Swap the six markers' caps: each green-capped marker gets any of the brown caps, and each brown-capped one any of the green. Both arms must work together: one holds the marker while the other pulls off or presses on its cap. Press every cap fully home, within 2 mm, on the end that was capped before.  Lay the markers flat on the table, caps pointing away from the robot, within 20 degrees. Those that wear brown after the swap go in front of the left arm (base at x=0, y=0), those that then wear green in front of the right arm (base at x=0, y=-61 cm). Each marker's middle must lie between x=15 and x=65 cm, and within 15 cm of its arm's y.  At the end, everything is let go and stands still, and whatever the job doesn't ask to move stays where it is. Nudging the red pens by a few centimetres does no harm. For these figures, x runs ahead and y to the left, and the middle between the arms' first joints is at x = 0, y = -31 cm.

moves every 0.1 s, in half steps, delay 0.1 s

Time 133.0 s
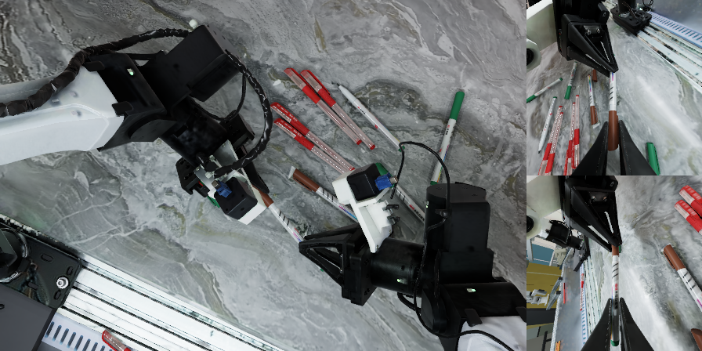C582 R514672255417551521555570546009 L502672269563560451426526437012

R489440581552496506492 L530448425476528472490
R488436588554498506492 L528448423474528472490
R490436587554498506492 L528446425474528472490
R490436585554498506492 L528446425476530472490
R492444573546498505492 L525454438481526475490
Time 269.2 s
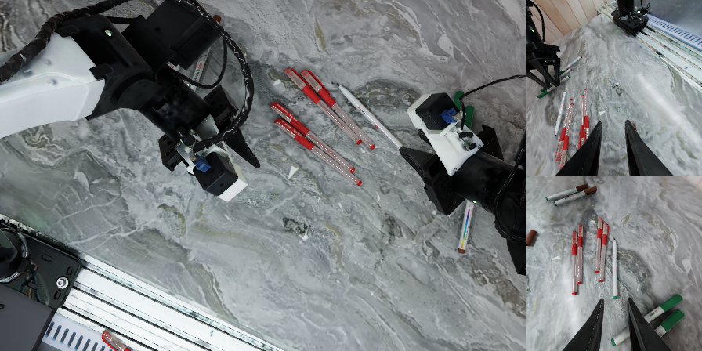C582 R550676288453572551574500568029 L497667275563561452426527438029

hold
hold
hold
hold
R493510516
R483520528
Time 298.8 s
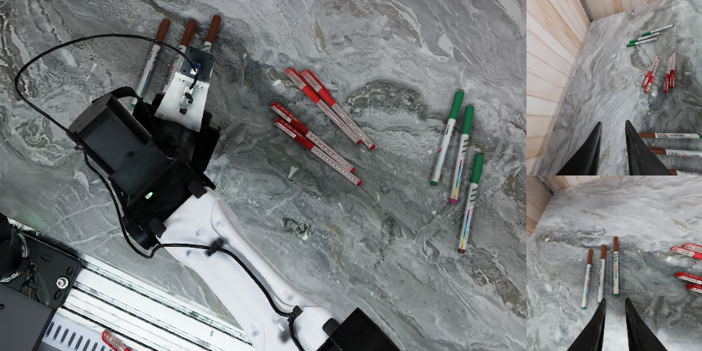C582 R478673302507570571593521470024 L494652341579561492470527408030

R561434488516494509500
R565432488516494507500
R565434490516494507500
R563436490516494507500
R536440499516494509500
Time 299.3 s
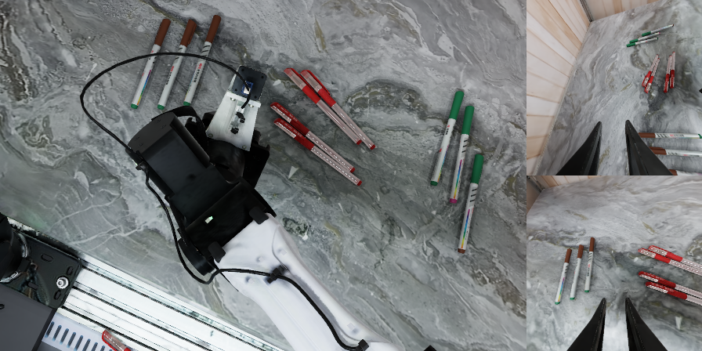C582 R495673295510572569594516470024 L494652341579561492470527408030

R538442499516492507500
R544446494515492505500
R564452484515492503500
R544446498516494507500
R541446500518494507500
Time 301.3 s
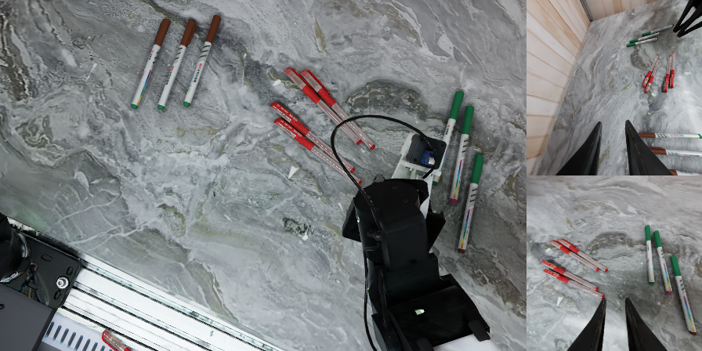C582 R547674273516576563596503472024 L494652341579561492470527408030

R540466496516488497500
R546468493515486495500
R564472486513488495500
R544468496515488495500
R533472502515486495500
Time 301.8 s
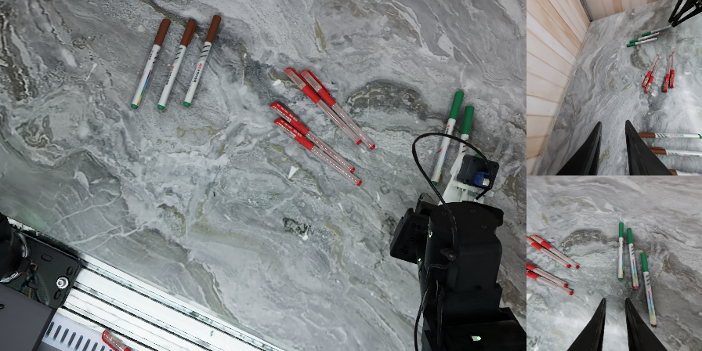C582 R560674268519576563596501471024 L494652341579561492470527408030

R529480503513484495500
R535482501515488495500
R532476508517488495500
R519470515519488494500
R509470527522488496500
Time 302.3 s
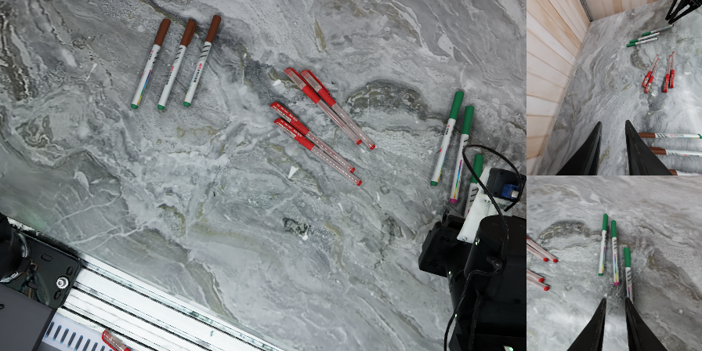C582 R567677264518578560596498474024 L494652341579561492470527408030

R504474532522490496500
R500478535522492496500
R502484532520492496500
R502484532520494498500
R502482534520494498500
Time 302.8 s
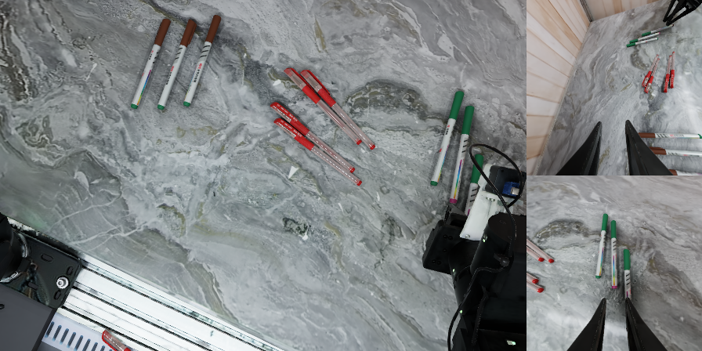C582 R567679266517578561597498476024 L494652341579561492470527408030

R502476532522496498500
R501470528522496496500
R503466526522496496500
R503468524520496496500
R500470522518496497500
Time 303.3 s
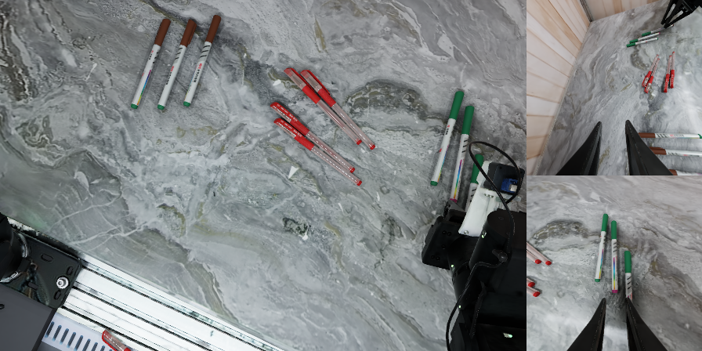C582 R567680267517577562597498476024 L494652341579561492470527408030

R502470520518496497500
R501472518516496497500
R501474516514496499500
R500478512510498500500
R500488508506498501500
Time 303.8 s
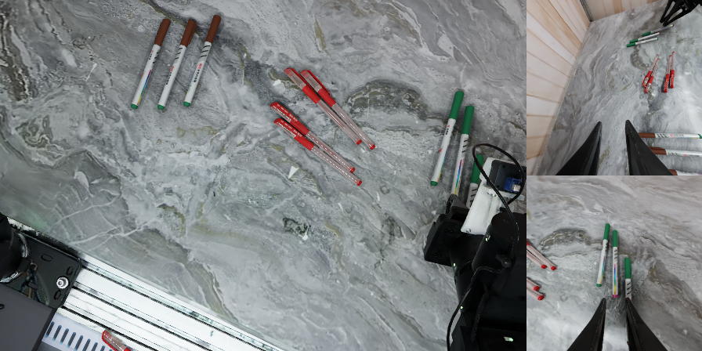C582 R568676270517572567597498478024 L494652341579561492470527408030

R498496502
hold
hold
hold
hold
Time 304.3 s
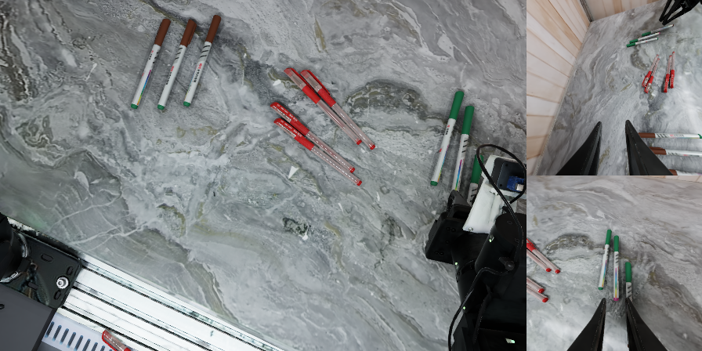C582 R568676270516571568598499478024 L494652341579561492470527408030

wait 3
R505512513
R509522527
R512532541
R511526549
R511506557510500498500
R510498551512500500500
R508500541512500500500
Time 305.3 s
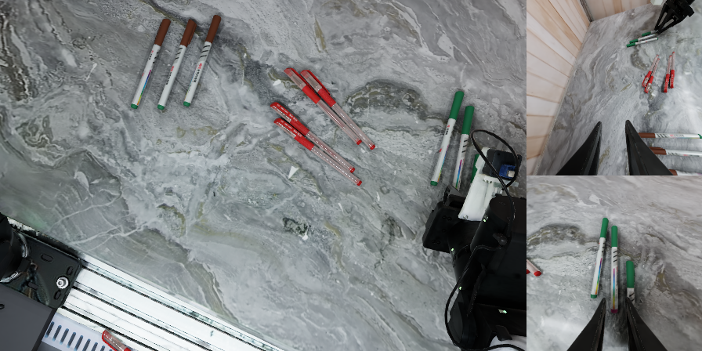C582 R569684274516574565598499478024 L494652341579561492470527408030

R506504531508500498500
R503502528508500498500
R503504524506500499500
R502506522
R501512518
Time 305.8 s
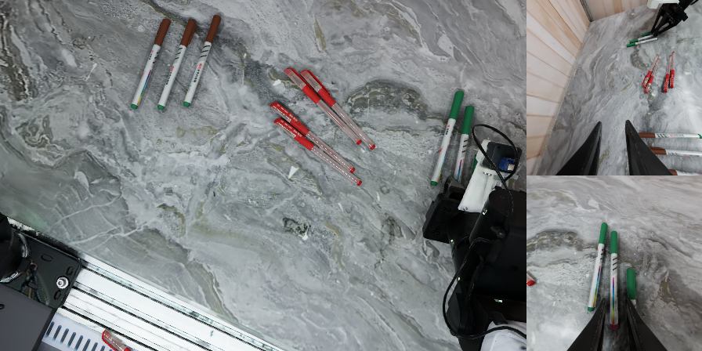C582 R570686276516573567597499477024 L494652341579561492470527408030

R501512516
R501508514
R500504512
R500504508
R499506506
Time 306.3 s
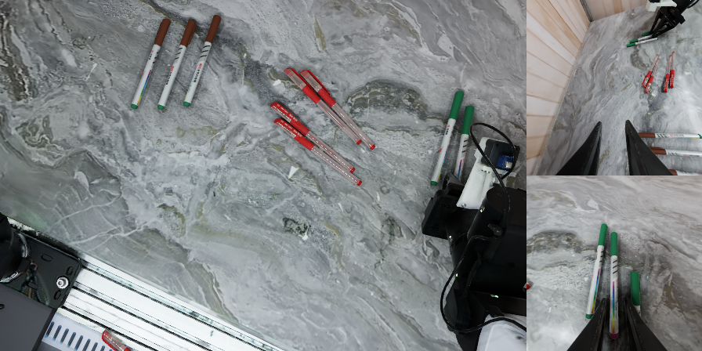C582 R570687278516572568597500477024 L494652341579561492470527408030

R499506506
R499506506
R499504504
R498504502
R500504500
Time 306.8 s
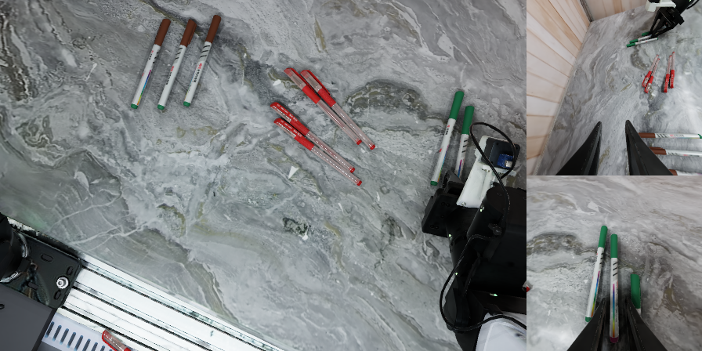C582 R570687278516571569597500477024 L494652341579561492470527408030

R500504500
R500504498
R500504498
R501504496
R501504496
R499504496
R499504496
R499504496498500500475
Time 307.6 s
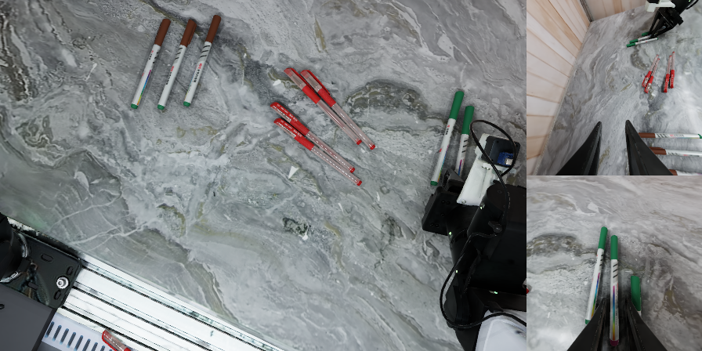C582 R570687279516571569597500477024 L494652341579561492470527408030

R499504496498500500475
R499506496498500500491
R499504496498500500492
R499504496498500500492
R499504496
R499504496
R501476504508500498492
R502448512516500497492
R503432516522500496492
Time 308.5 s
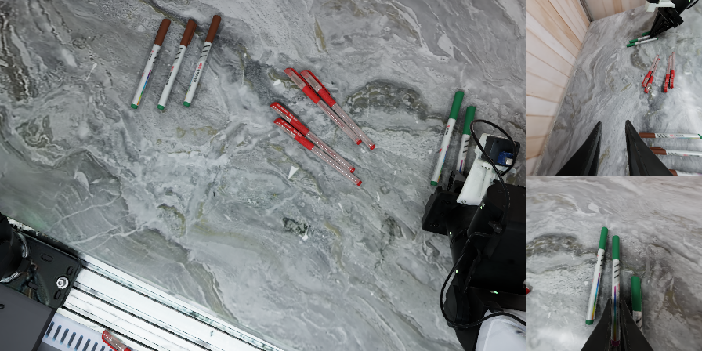C582 R570687279516571568597500478009 L494652341579561492470527408030

R504420522528500495492
R489424514521490504492
R472434503513480514492
R448442492504470522492
R434446486503464526492
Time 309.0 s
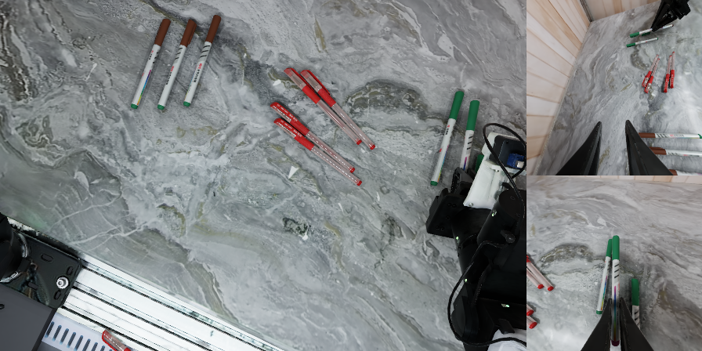C582 R567679278509569572598505483009 L494652341579561492470527408030

R422448484501460528492
R417450481500460531492
R417450479500458531492 L500506478500506500500
R415450480500458533492 L501512453500512500500
R419454481502460530492 L501518429500518500500
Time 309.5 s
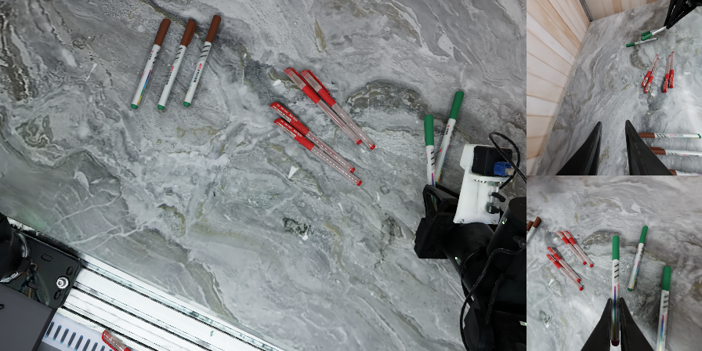C582 R554675271480574565597524502009 L493653339579561491469526408030

R426456484503464528492 L506516415502522500500
R431458489506466523492 L508514415504524499500
R433456492508466523492 L508516415504524497500
R436456494510468522492 L506518415504524497500
R438456494510468522492 L506520413504524497500
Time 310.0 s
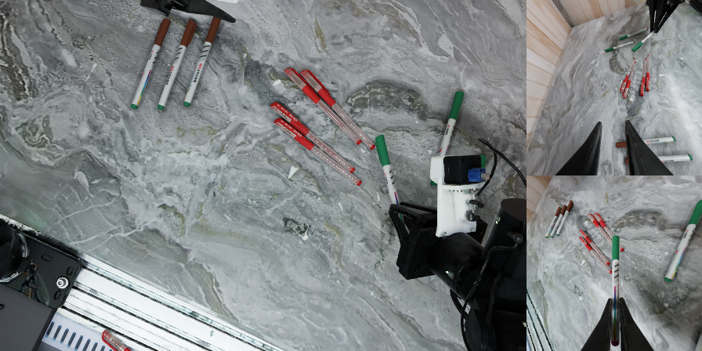C582 R543674266458573554590540515009 L494657321576561479457525413030

R435462492510468522492 L508520413504524497505
R435464492509468525492 L508520413504524497505
R436468494509468525492 L506520415504524497500
R437472492507468525492 L506522413502524498500
R437472492507468525492 L506522413502524498500
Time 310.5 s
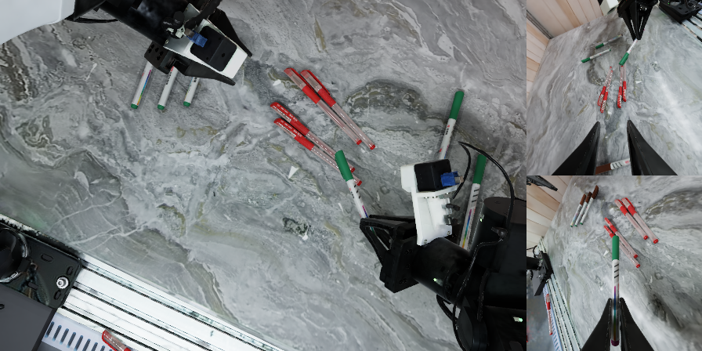C582 R533674261441569543581553526009 L495661304573561469444526421034

R437472492509468525492 L504522414502524498500
R437472490509468525492 L504522414502524498500
R437472490509470527492 L504522414502522498500
R437474490509470527492 L504522416502522500500
R439474491509470527492 L509522419500520500500
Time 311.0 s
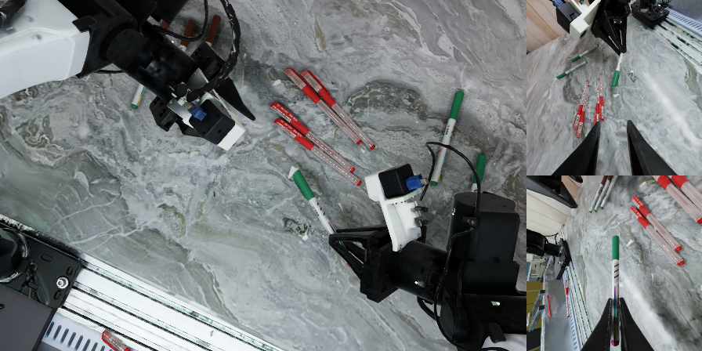C582 R522675256427562528568564534009 L495665285567561458432526431034

R444474494511472526492 L511522431500518500500
R453470501513478524492 L508522448500512500500
R467466510518484517492 L513522461
R478464514519490513492 L517520472
R485468517518492511492 L520518478
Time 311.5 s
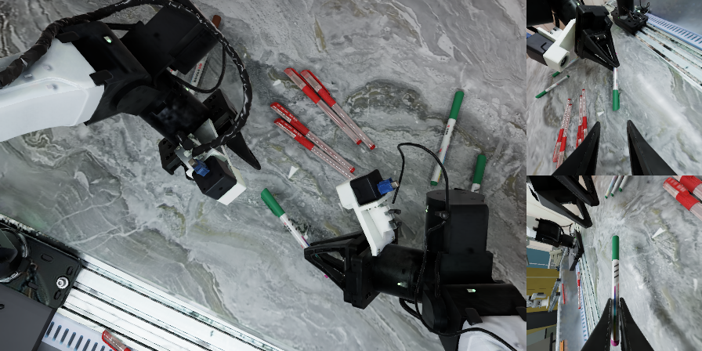C582 R516676253419556519559571538009 L497669273563560451426527439034

R487470517518492509492 L518516486
R489470516518494509492 L515518491
R489470516516494509492 L513518493
R490476514514494508492 L511522492501496504500
R494480509511496504492 L510524490501496506500
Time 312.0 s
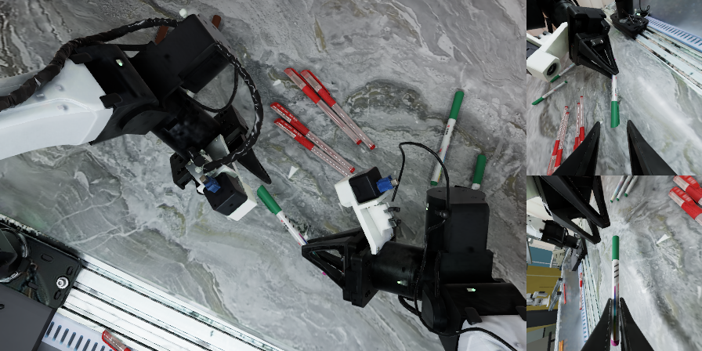C582 R515673254417553520556571542009 L500669270564559451426528439034

R497488505507498503492 L509524492501496506500
R498496500 L507522495501496506500
L504522499502496508500
L502520502502496508500
L500520502502496508500
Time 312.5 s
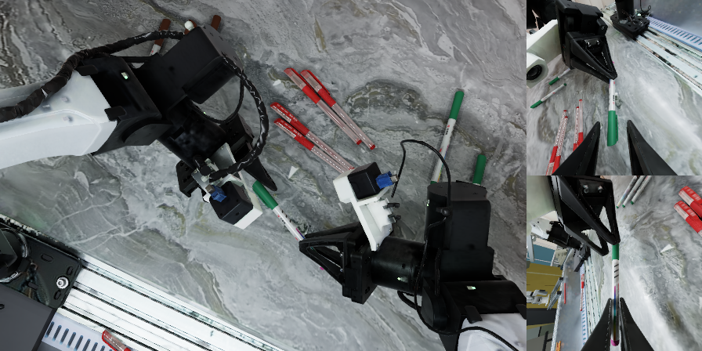C582 R514672255416551520554571545009 L502670268564559451427529439034

L498520502500496508500
L498520502500496508500
R502504498 L496520501500498508500
R502504498 L496520501500498508500
R502504498 L498518500499498506500
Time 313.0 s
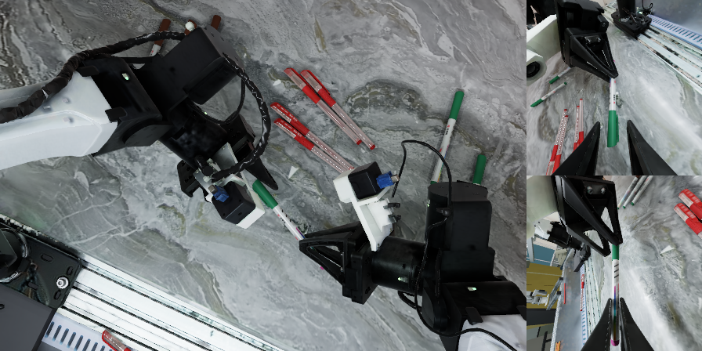C582 R514671255416551521554571546009 L502671269564560452427529438034

R502504498 L498512498
R502504498 L498506500
R502504498
R502502498
R502502498
R502502498 L507496503500500500486
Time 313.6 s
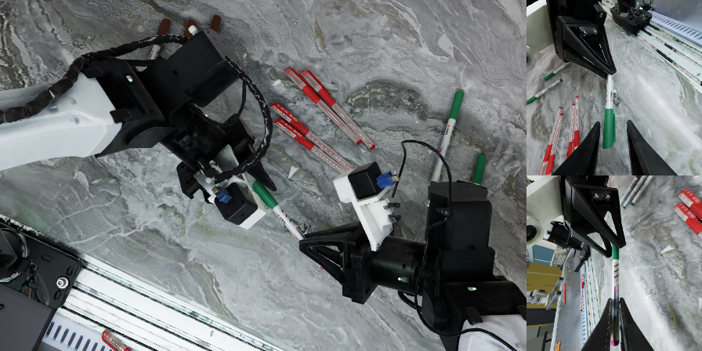C582 R514671255416551521554571546009 L501673269563561452427526437034

R502502498 L513492506500500500486
R502502498 L513492506500500500472
L511490506500500498479
L507490503500502498488
L507490503500500500488
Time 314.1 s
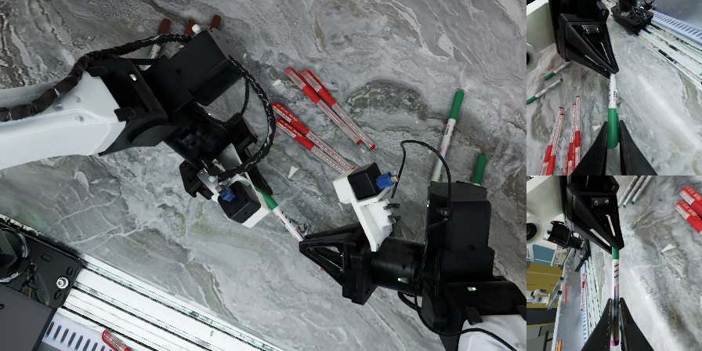C582 R514672255416551520554571545009 L502673269563561452427526437013

L507490503500500500488
L507490503
L507490503
R500502500502500498491 L505490503499502496490
R498500502 L503490504
R500498508506500499491 L506488497499504494490
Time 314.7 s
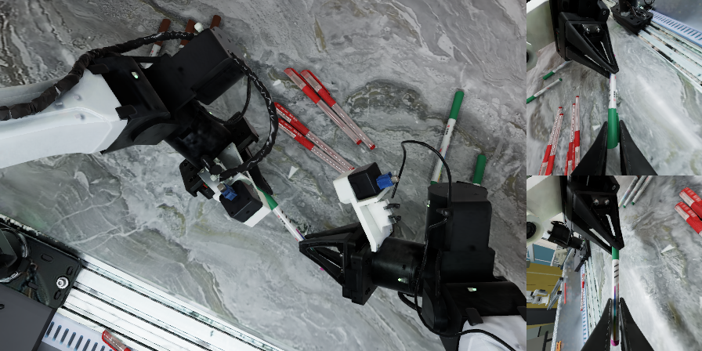C582 R514671255416551520554571546009 L502673269562562452426525437013

R498494513508500500491 L508486490496506491490
R497486525516500501491 L514478479493508487490
R495476538527498501491 L518470468488512482490
R493468550533498502491 L522462457486516478490
R491458561541498502491 L526456446481520475490
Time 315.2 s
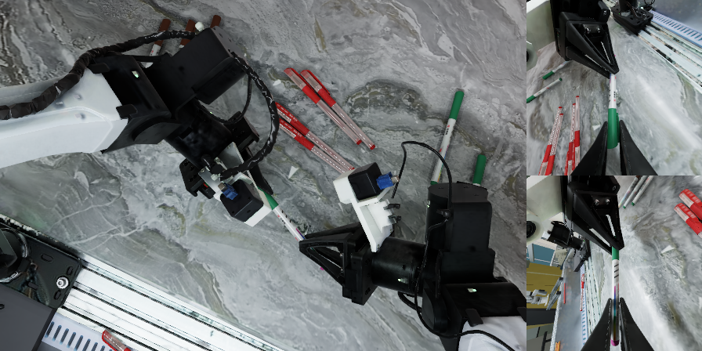C582 R514671255416551521554570546009 L502673269562562452426524437013

R491450571547496503491 L529450437478524472490
R489444581554496504491 L533444427476528468490
R488436588560496505491 L534438420475530464490
R486428596566494506491 L536432412472534462490
R486428596566494506491 L536432414472534462490
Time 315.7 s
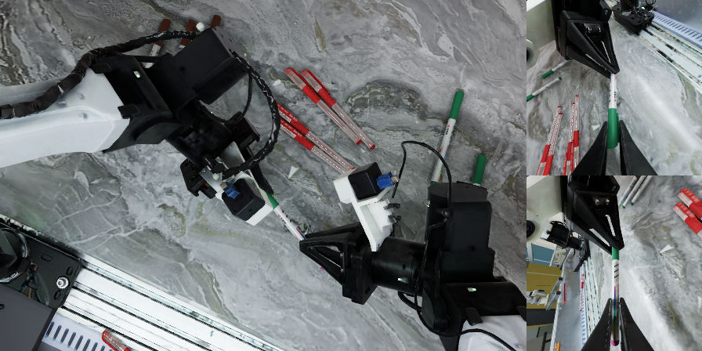C582 R514672255417551521554570546009 L503673269562562452427523436013

R486426596566494506491 L534432414472534462490
R487436580556496506491 L531438427477530466490
R490446565546496505491 L526444442484524468490
R491456551537498503491 L520452455487520474490
R495468536527498503491 L516460468492516479490
R496476523519498503491 L512468477497512482490
R496484513510498500491 L510476486499508486490
R496486513510498500491 L510476486500508488490
R499492504504500499491 L507482493502506489490
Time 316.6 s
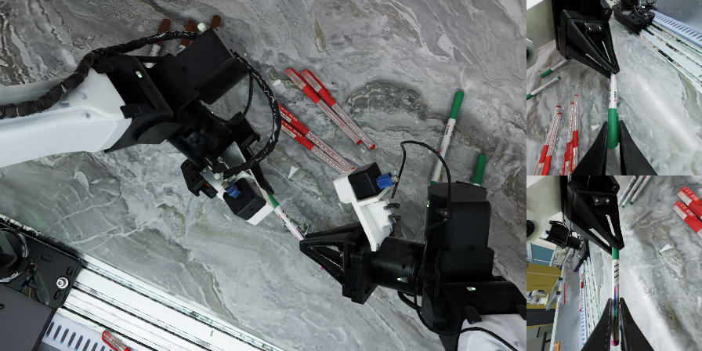C582 R514672255417551521555570545009 L503674269562562452427523436013

R500496498500500500491 L504486499505504493490
R499500494496500499491 L501490504507502495490
R500504490494500499491 L500494508507500497490
R500506488492500500491 L500496510507498497490
R500506488492500500491 L498496511508498498490
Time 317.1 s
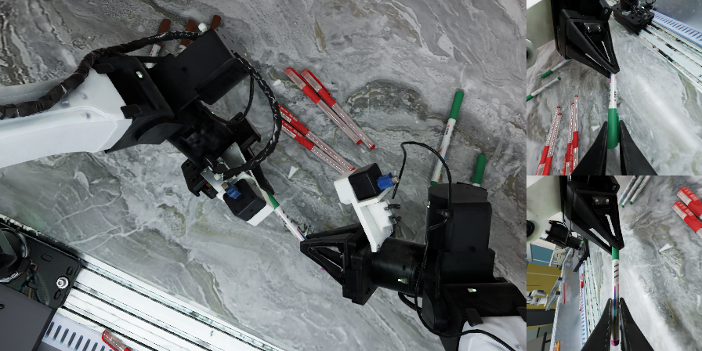C582 R514672255417552521555570545009 L503674269561562452426523436013

R499502494496500501491 L501492504505500495490
R498496502500498502491 L504488497505502493490
R498496500 L504488499505502493490
R498498500 L504488499505502493490
L504488499505502493490
L504488499505502493490
L504488499505502493490
L504488499503502493490
L504488499503502493490
L502488500503502493490
L502490500503502493490
L502492500
L504494499
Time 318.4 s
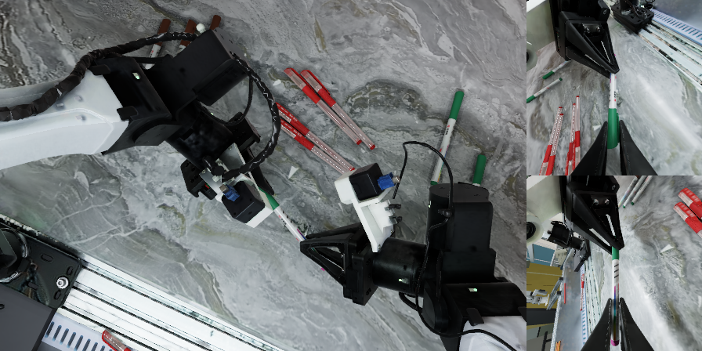C582 R514671255416550521554571546009 L503673269562563453426525437013

L504496499
L504496499
L504496499
L504496499
L504496499
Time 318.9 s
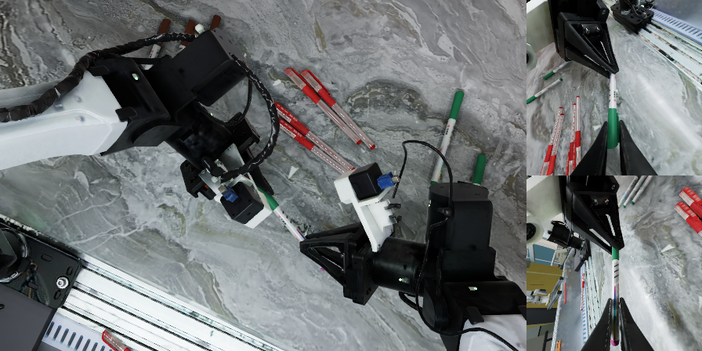C582 R514672255416551520554571546009 L503673269562562453426526437013

L504494499
L504494501
L504496499
L504496499498500498518
L504494499498500498518
L504496499498500498514
R500496502 L494508501499498506500
R500496502 L493510503500498508500
R500496502 L491512504500496510500
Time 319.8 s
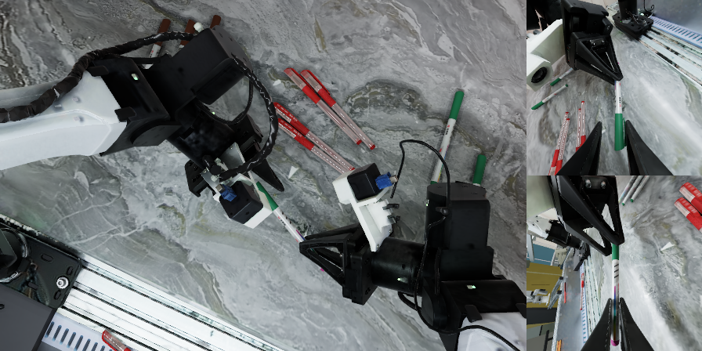C582 R514672254416551519554571545009 L505670269565558451427530438030

R500494502 L473502519500496510500
R500494502 L456490535500498510500
R500496502 L449478554500494510500
R500494502 L450470567500492508500
R500496502 L453474554496492509500
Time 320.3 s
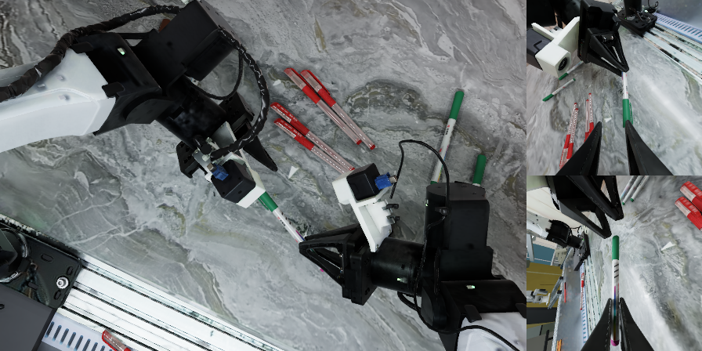C582 R514672254416551519554571545009 L501666278567560456430531436030

R513494506503508493491 L461476552494490509500
R528492509504516489491 L468478555492488510500
R538492509505522483491 L476476564491484508500
R535502503501518485491 L478490545489488508500
R538514499497522482491 L478500545486486511500
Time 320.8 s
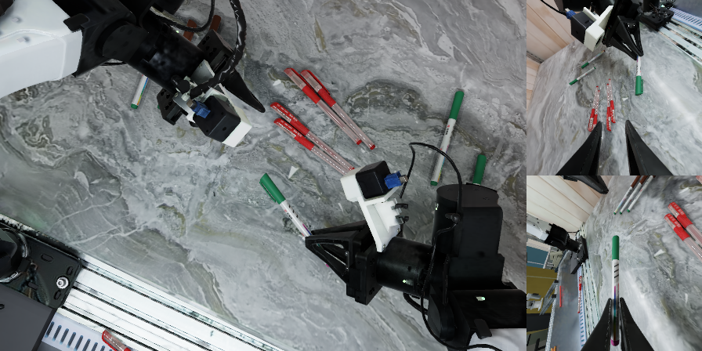C582 R517668257421554528560565546009 L498656293572559465437536431030

R544518498494524481491 L479504549484484511500
R551516498494528479491 L480496567486482511500
R543512502497522482491 L483498550485486509500
R543516500495524483491 L485498550485484509500
R547518499494526481491 L483500552484482511500
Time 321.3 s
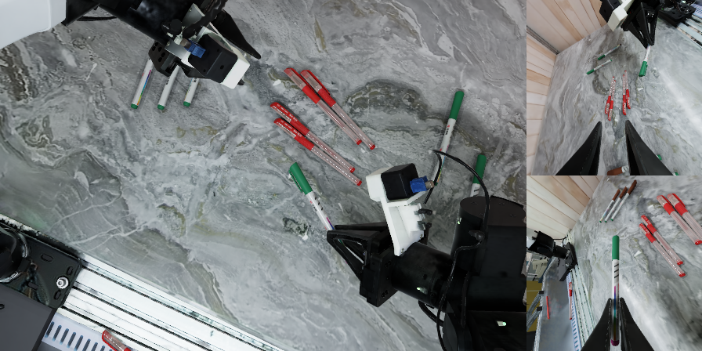C582 R524668258430561538572558539009 L497651305575559472444536425030

R553516500496528478491 L483496568484478511500
R545514500497524482491 L484504554484482511500
R545518500496524480491 L482506554482482512500
R547522499496526480491 L482508556480480512500
R553522502496530478491 L483500572481476510500
